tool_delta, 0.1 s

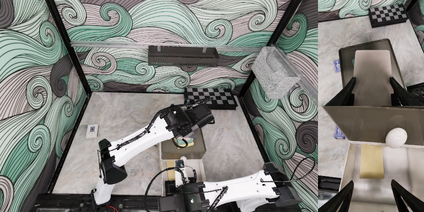R 98 736 217, -7 77 64, 99 -1 13, 79. L 122 594 399, 16 80 58, 97 -3 -22, 58. Camera 877, 2 75 66, 100 -2 0

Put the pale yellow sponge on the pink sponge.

R513490526503500500504 L493502510499500500495
